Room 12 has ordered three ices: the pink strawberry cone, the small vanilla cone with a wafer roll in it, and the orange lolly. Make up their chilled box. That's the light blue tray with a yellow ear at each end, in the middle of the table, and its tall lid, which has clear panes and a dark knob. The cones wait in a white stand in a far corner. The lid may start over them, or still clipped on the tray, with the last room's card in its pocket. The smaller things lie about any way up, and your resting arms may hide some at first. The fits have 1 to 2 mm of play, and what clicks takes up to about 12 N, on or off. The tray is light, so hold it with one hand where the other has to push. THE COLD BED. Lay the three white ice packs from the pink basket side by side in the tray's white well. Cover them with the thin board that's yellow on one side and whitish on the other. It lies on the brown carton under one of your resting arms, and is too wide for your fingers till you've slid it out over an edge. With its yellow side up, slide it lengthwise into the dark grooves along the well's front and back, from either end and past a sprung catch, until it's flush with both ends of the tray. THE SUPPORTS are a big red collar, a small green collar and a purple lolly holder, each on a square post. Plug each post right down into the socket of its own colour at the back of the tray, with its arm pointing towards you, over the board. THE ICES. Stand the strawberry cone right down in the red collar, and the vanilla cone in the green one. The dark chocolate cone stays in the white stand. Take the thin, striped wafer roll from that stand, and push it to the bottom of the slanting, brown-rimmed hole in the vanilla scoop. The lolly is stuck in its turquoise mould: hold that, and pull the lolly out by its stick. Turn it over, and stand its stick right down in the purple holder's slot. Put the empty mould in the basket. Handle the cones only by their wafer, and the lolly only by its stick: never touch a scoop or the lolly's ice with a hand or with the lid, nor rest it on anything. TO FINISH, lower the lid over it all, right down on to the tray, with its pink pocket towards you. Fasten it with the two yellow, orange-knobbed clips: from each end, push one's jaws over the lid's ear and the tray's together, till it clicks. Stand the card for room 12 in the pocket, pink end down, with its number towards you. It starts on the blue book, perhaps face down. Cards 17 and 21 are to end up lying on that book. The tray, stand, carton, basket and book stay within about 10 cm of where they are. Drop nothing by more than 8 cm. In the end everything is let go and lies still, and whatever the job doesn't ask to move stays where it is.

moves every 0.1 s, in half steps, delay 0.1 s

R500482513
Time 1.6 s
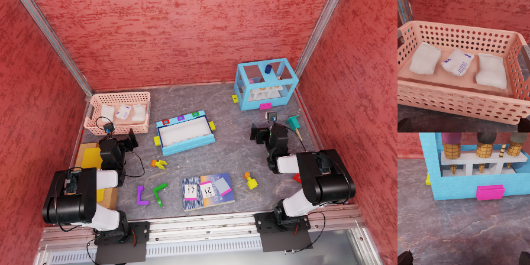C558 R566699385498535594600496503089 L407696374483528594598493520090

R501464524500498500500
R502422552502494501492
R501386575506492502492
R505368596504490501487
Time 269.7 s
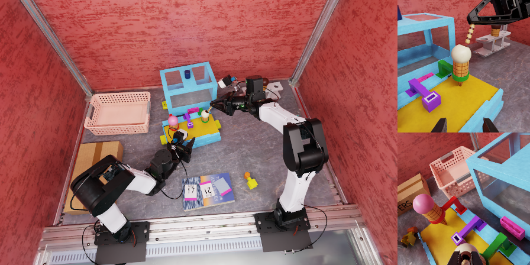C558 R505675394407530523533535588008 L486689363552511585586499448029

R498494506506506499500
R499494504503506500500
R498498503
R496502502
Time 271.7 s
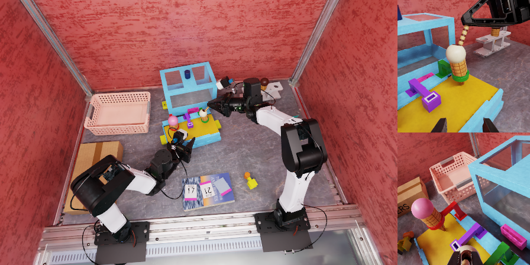C558 R503674394407526525533531589008 L486689363552511585586499448029

R502520497493502497500
R502520497493502497500
R502520497493502497500
R502520497493502497500
R502520497493502497500
R502520497494502495500
R508512499494502495500
R514504501493502497500
R519496502493502497500
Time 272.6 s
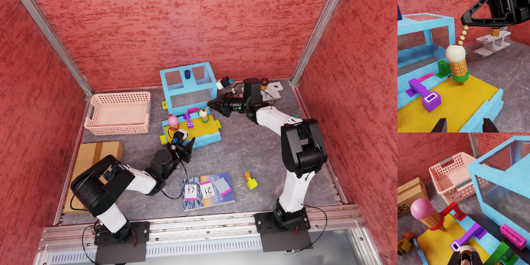C558 R503674394407527525533531589008 L486689363552511585586499448029

R522488505495502496500
R523482506
R521474506
R515472507
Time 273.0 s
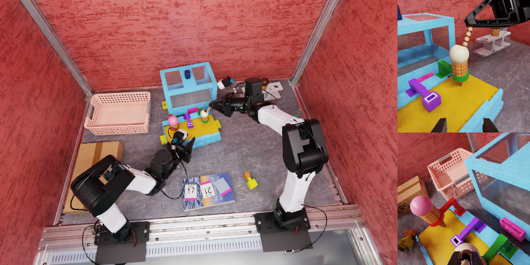C558 R505675394408530525535536586008 L486689363552511585586499448029

R511470506507498501500
R511470506509498502500
R509470507509498502500
R509468507510498503500
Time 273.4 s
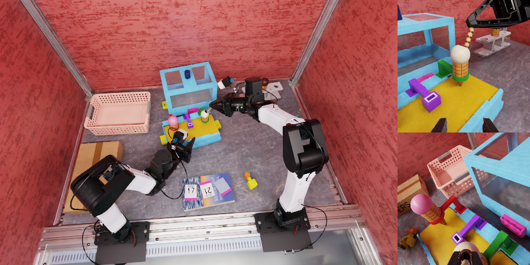C558 R505675394408531524535537586008 L486689363552511585586499448029

R509468507510498503500
R506472505510498503500
R505472507510498503500
R503472505510498503500
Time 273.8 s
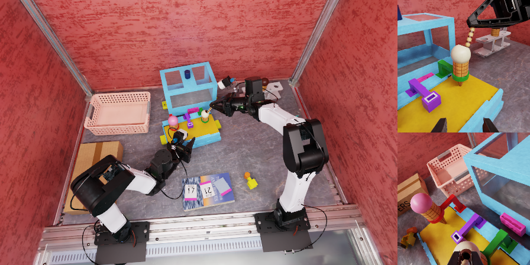C558 R506675394409532524536537586008 L486689363552511585586499448029

R500472503509498505500
R498472503509498505500
R498472503509498505500
R498472503509498505500
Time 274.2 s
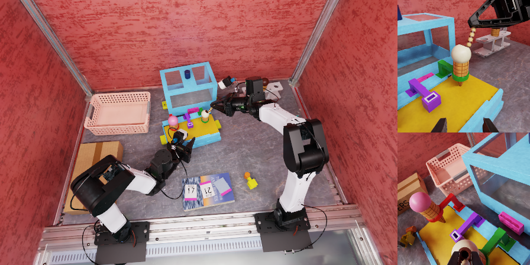C558 R506675394409532524536537586008 L486689363552511585586499448029

R498476503509498505500
R497482500506498502500
R498488499
R500494500
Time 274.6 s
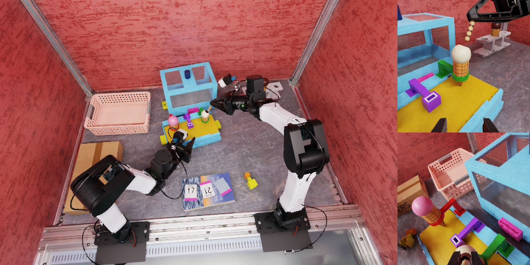C558 R506672395408530525535534588008 L486689363552511585586499448029

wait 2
R501504498
R501504498
R501504498
R501504498
R500504500
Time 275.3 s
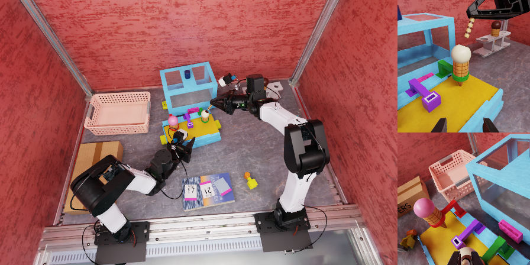C558 R506672394408530525534534588008 L486689363552511585586499448029

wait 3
R496506499
R492508501500498497500
R490514500
R487518500
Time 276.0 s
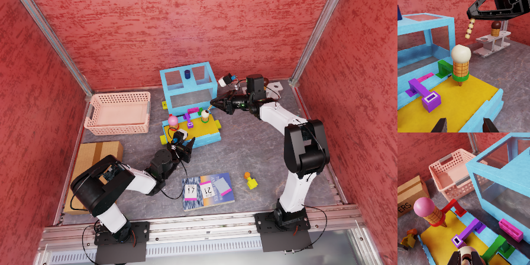C558 R506671395408530525534533588008 L486689363552511585586499448029

R490522500
R492522501
R492522501
R492522501
R494522501
R496522502
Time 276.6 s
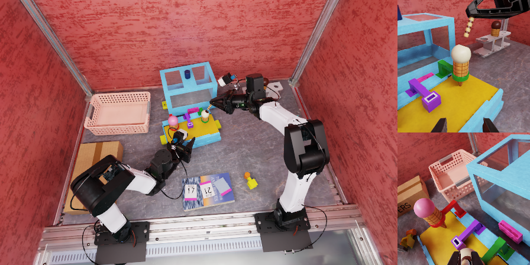C558 R505671394408530525534532588008 L486689363552511585586499448029

R499520502
R500518500
R500512497
R500506497
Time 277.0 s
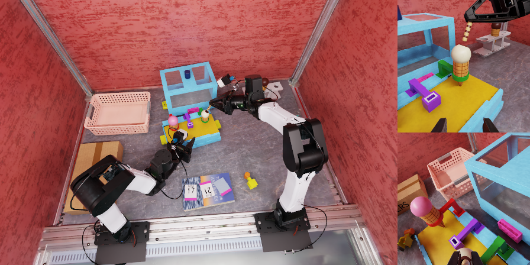C558 R505674395408531525535533588008 L486689363552511585586499448029

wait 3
R500502497
R499504494
R499504494
hold
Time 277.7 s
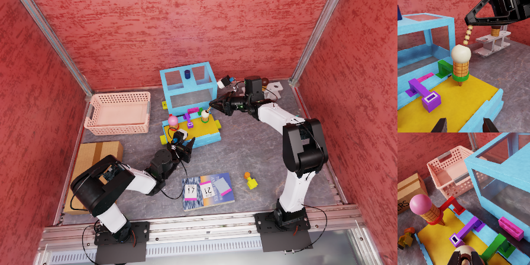C558 R505675394408531524535534588008 L486689363552511585586499448029

R498498499
R496502499
R494506498
R493508499
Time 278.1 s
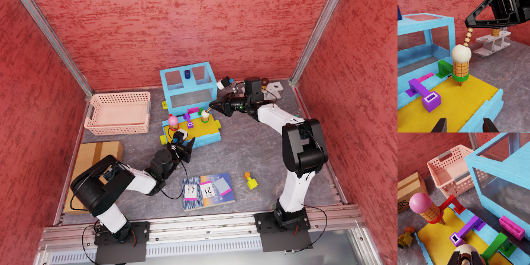C558 R504675394408531524534533588008 L486689363552511585586499448029

R492510501
R492512501
R494510501
R498508503
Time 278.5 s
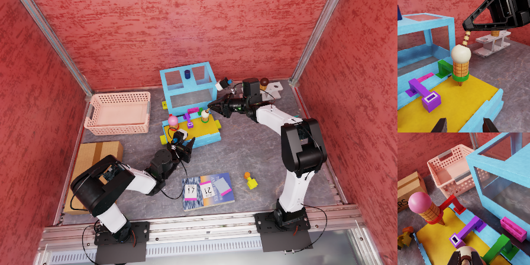C558 R503677394408531524534532588008 L486689363552511585586499448029

R500502503
hold
hold
hold
R499504502
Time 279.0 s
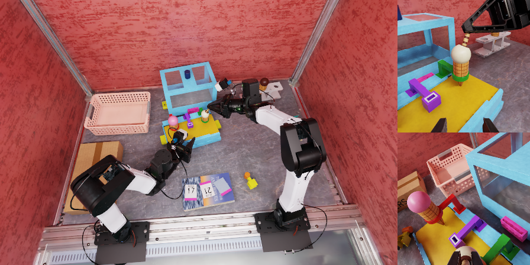C558 R503677394408531524534533588008 L486689363552511585586499448029

R496508499
R493512499
R491514498
R493514499
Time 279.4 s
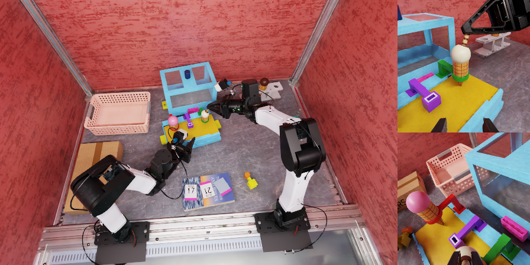C558 R502679394408531524534533588008 L486689363552511585586499448029

R494514498
R496510499
R497510498
R503506500
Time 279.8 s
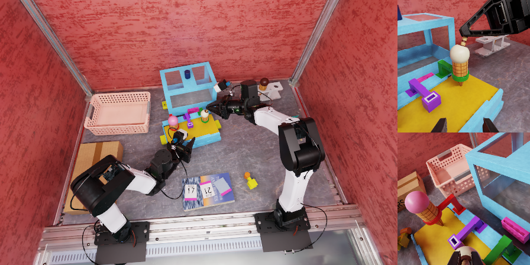C558 R501679394408530525534532588008 L486689363552511585586499448029

R509502502
R509502502
R507502501
R506504499
R506502499
R506502499
R506502499
R504502498
hold
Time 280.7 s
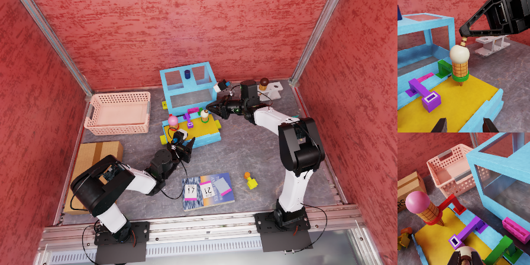C558 R502679394408530524534533588008 L486689363552511585586499448029

hold
hold
hold
hold
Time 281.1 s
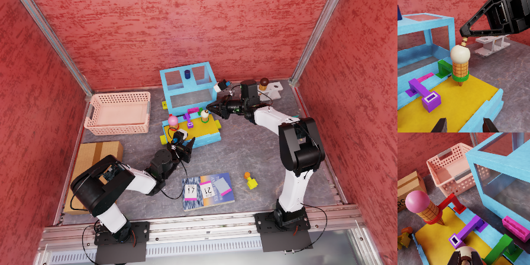C558 R502679394408531524534533588008 L486689363552511585586499448029

R501500498
R503500500499500502517
R501500498499500502517
R500498500500500503511
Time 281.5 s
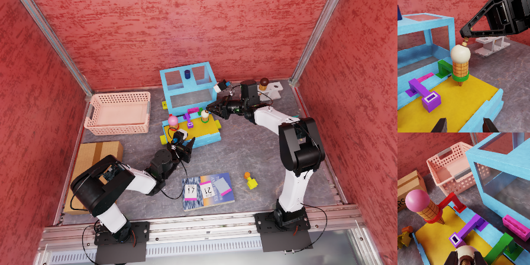C558 R502680393408532523534534587023 L486689363552511585586499448029

R500494503
R500494503
R500494503
R509478505
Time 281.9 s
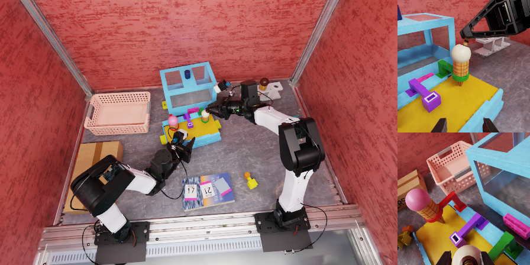C558 R502679393408531524534534588023 L486689363552511585586499448029

R519462508
R543454501501508496500
R563446494502514491500
R597460475502524481500
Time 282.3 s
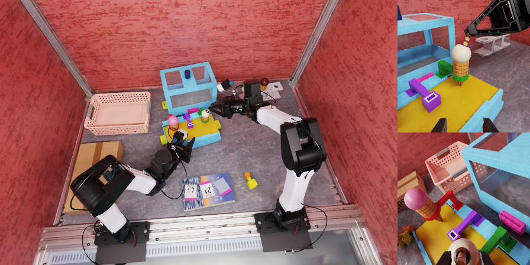C558 R506679394409532525536537586023 L486689363552511585586499448029

R622480462501534473500
R644516454495540465508
R655538457488544460508
R658550465485542458508
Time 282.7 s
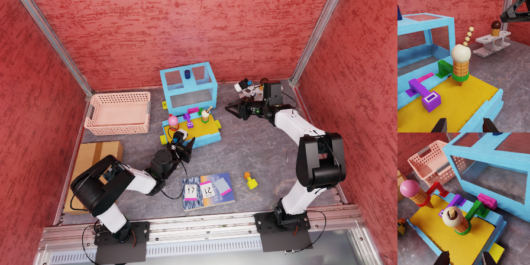C558 R526675390418541540554532578028 L486689363552511585586499448029

R661554468482540455500
R662558471481536454505
R662560471479534453500
R661560475475532452506
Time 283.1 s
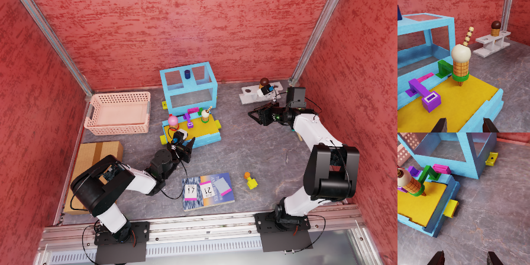C558 R556684387441561554578525557036 L486689363552511585586499448029

R659556481472528452505
R660554495469526452506
R661558503465524454500
R655560508461522456500
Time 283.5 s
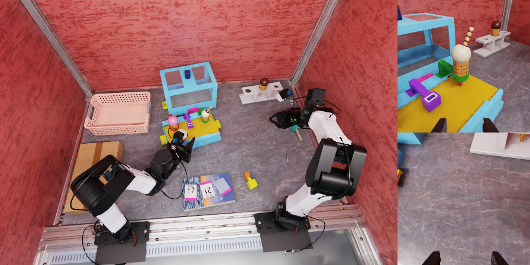C558 R582692387465578553591514540044 L486689363552511585586499448029

R646558512460520458500
R623546516460516463500
R606540515464512468500
R575528506469508475500
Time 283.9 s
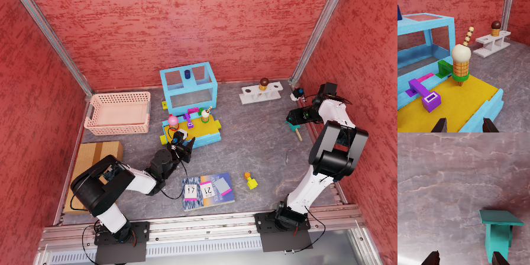C558 R603701393485590541596504528044 L486689363552511585586499448029

R554520497474506482500
R528510487479502488500
R516502487486500492500
R508500486489498494500
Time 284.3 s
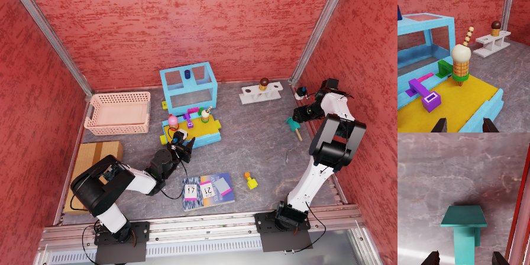C558 R609704395491594534597500525044 L486689363552511585586499448029

R506500487493498497500
R505498491493498497500
R506498492495498496500
R505498494
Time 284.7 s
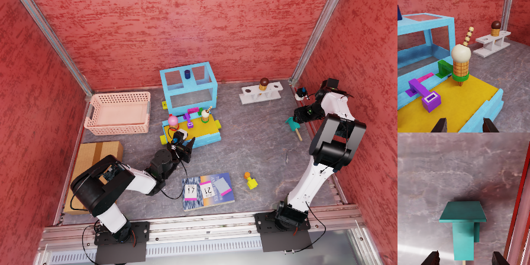C558 R609704394492594532597499525044 L486689363552511585586499448029

R502500494
hold
hold
hold
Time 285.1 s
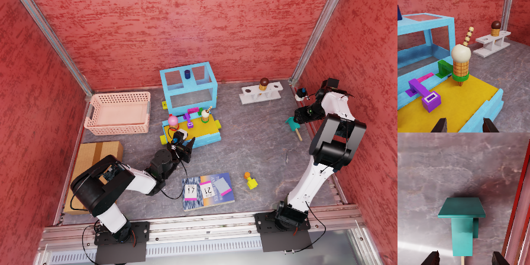C558 R609704393493595531597499526044 L486689363552511585586499448029

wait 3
R494514511
R489530520503498502500
R489544527
R490552525
R485548522
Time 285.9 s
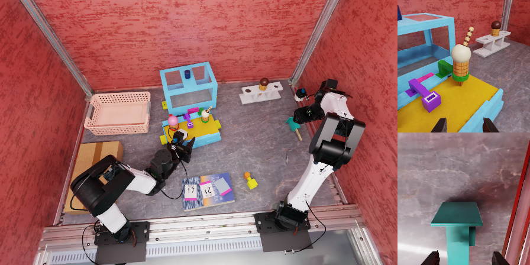C558 R611708395493595531597499526044 L486689363552511585586499448029

R483540518
R482536513
R483536509
R482538506
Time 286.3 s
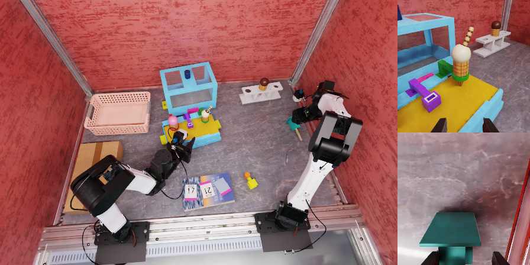C558 R611710398494594533596497526044 L486689363552511585586499448029

R482544503498502506500
R480550502496502505500
R479556501495502506500
R480556497493500505500
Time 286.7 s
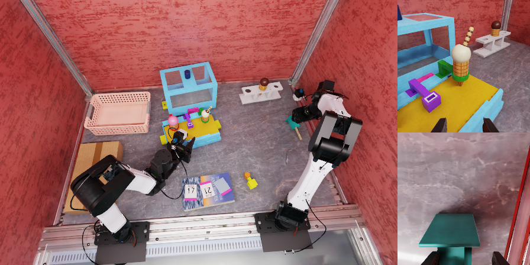C558 R611710400494593536597497526044 L486689363552511585586499448029

R479556494491500505500
R480556489489500504500
R479556488489500504500
R479556488488500506500
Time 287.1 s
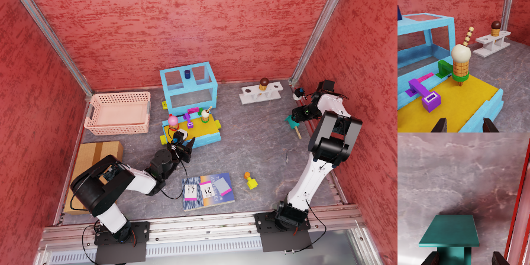C558 R611710400494593537597496526044 L486689363552511585586499448029

R479556488488500506500
R481556485488500506500
R481556485486500504500
R481556482486500504500
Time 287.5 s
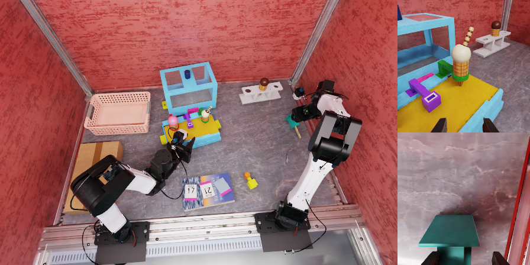C558 R611710401493592538597496526044 L486689363552511585586499448029

R481556482486500504500
R481556482486500504500
R481556482486500504500
R482556481486500504500
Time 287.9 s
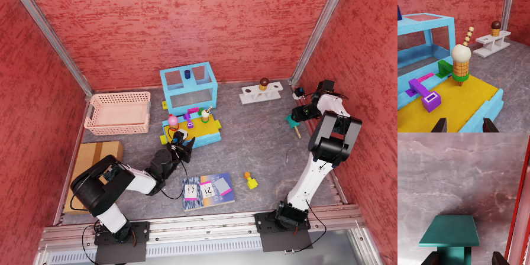C558 R611710401493592539597496526044 L486689363552511585586499448029

R482556481486500504500
R500500500500500500500
hold
hold
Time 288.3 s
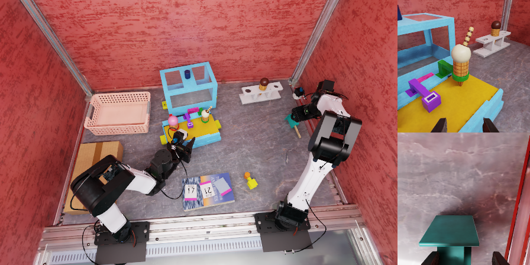C558 R611710402493592539597496526044 L486689363552511585586499448029

hold
R500488497
R498474496
R496474489493502502515
R493472487490502503515
R492474488490502503508
R490480487490502503509
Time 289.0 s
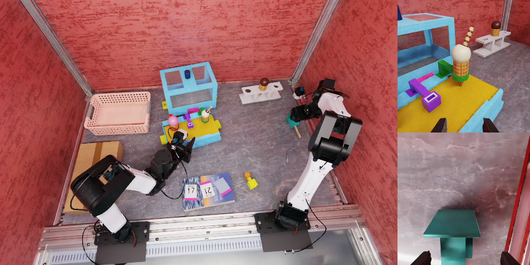C558 R611708400493593535597498525058 L486689363552511585586499448029

R488484486492502504508
R489486491495502503500
R493484497
R495482503
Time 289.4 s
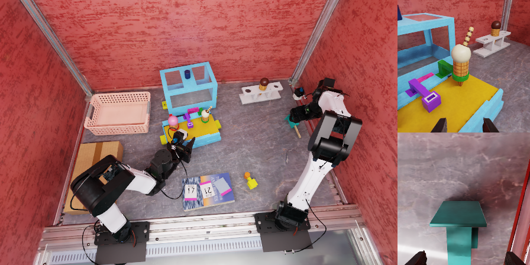C558 R610708398492595531597500525066 L486689363552511585586499448029

R495482506
R495482506
R495482506
R496484505
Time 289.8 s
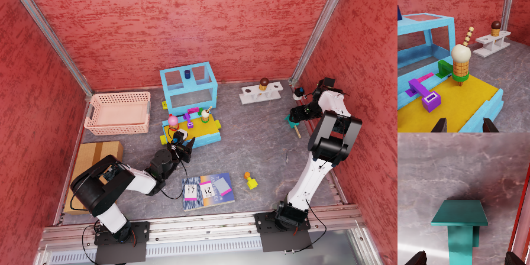C558 R609708398492595530597500525066 L486689363552511585586499448029

R498488503
R499490502
R499490502
R499490502
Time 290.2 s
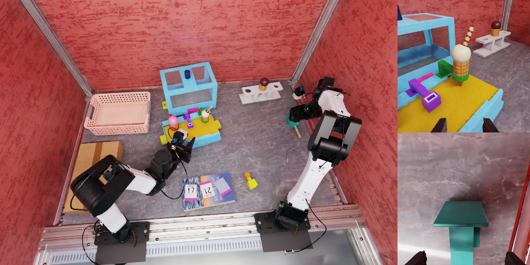C558 R609708398492595530597501524066 L486689363552511585586499448029

R500490503
R500490503
R499492502
R499492502
R499494502
R499494502
R500494500
R500494500
R499494502
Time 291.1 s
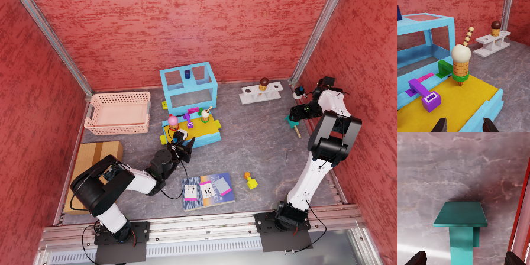C558 R609707398492595531597500524066 L486689363552511585586499448029

hold
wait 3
R498516506
R496532515
R496530515
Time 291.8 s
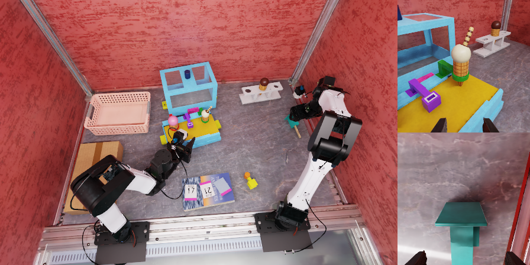C558 R609706399492594532597500525066 L486689363552511585586499448029

R496542515
R498554512496500502500
R500558510493500502500
R499566507492500504500
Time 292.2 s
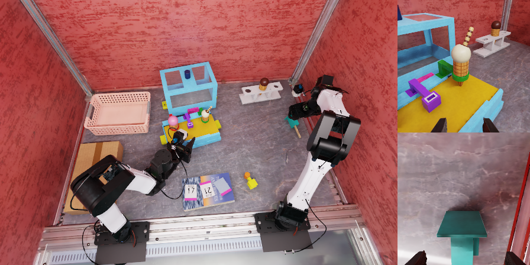C558 R608706401493594534597498525066 L486689363552511585586499448029

R499562504493500502500
R499556507494502501500
R499550504
R497556500493502502500
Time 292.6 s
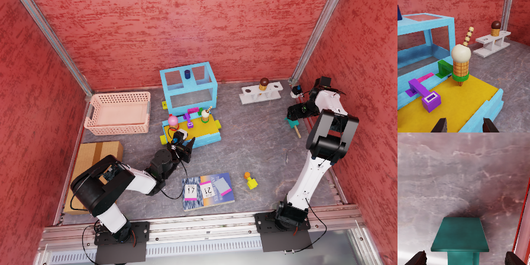C558 R608709403492594534597498526066 L486689363552511585586499448029

R498562499490502503500
R498564496490502503500
R498562493490502503500
R498554493490502503500
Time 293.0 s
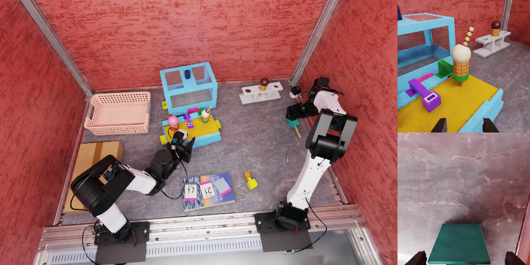C558 R608711404492593535597498526066 L486689363552511585586499448029

R499550492490502503500
R500550490490502503500
R500550490490502503500
R500548490490502503500
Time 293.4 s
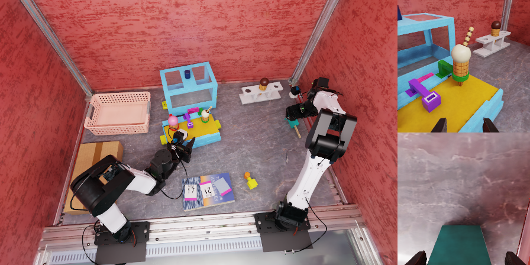C558 R608712404492593535597498526066 L486689363552511585586499448029

R499544489490502503500
R499528492493500502500
R501510496
hold
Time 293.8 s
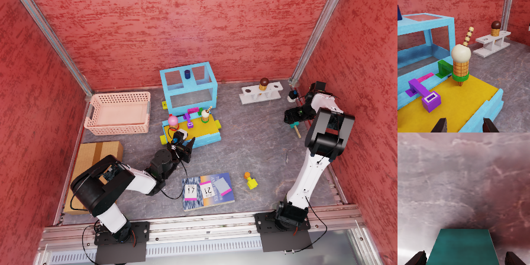C558 R607718403491595531597501525066 L486689363552511585586499448029

R503496500
R503496500
R503496500
R503496500
R503496500
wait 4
R500496500500500500491
R500498500501500498491
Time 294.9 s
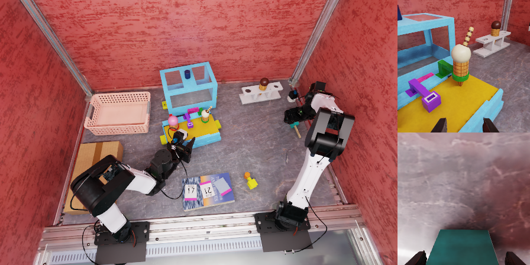C558 R607718403491595531597501525062 L486689363552511585586499448029

R499496502501500498482
R502496501501500498482
R502496501501500498482
R502498501501500498482
